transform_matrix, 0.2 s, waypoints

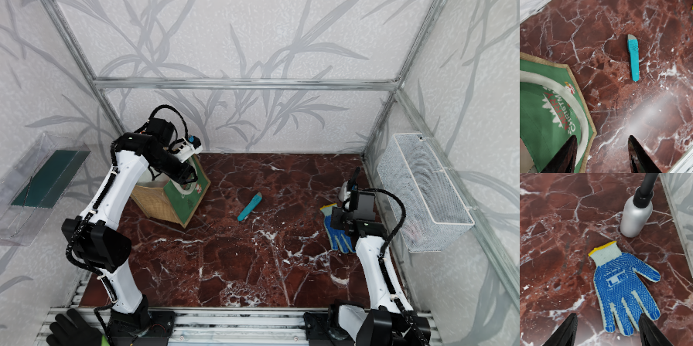R 310 -347 165, 63 -8 -77, -13 -99 0, 58. L 400 176 263, 28 -36 -89, -64 -76 10, 46. Camera -120 -62 929, 63 0 -78, 1 -100 0
right matrix: 0.766 -0.127 0.630 0.310 -0.095 -0.992 -0.084 -0.347 0.635 0.005 -0.772 0.165; gripper: 0.058
left matrix: 0.711 -0.643 0.285 0.400 -0.544 -0.759 -0.357 0.176 0.446 0.099 -0.890 0.263; gripper: 0.046

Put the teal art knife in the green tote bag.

right matrix: 0.767 -0.126 0.630 0.310 -0.094 -0.992 -0.084 -0.347 0.635 0.006 -0.772 0.165
left matrix: 0.697 -0.608 0.380 0.405 -0.508 -0.793 -0.338 0.145 0.507 0.043 -0.861 0.250
